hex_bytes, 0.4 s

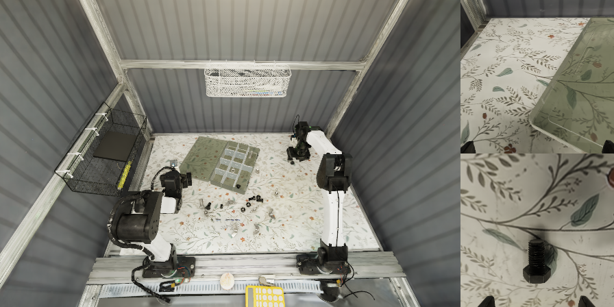R 359 829 635, -1 99 11, 100 0 6, 61. L -265 797 523, -20 42 89, 98 9 18, 94. Camera 877, 0 77 64, 100 0 0

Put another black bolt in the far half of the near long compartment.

80880A8BF7F980A7D457C800800800800800800000
